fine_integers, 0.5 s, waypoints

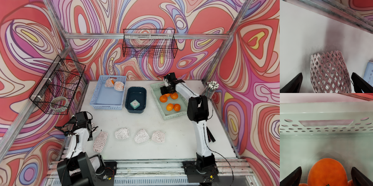R 573 -170 47, 47 11 -88, 23 -97 0, 81. L 216 425 61, 31 34 -89, 90 19 39, 86. Camera -130 63 885, 63 0 -77, -1 -100 0
57284,-16966,4747,-29687,-3436,-7653,8099,21577,42485,6094,18269,23904,7383,8628

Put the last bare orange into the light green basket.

55073,-17521,14916,-29540,-3418,-8060,8144,18994,39540,13534,18259,24026,7368,8686
